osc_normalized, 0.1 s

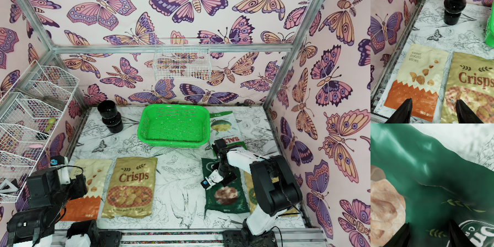R 246 -227 18, -2 -1 -100, 87 50 -2, 49. L 162 345 230, 69 19 -70, 26 -97 0, 55. Camera -112 -54 895, 63 0 -78, -1 -100 0

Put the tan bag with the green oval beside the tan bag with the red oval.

[0.001, 0.000, 0.006, 0.000, 0.000, 0.000, -0.07, 0.000, 0.000, 0.000, 0.000, 0.000, 0.000, -0.16]
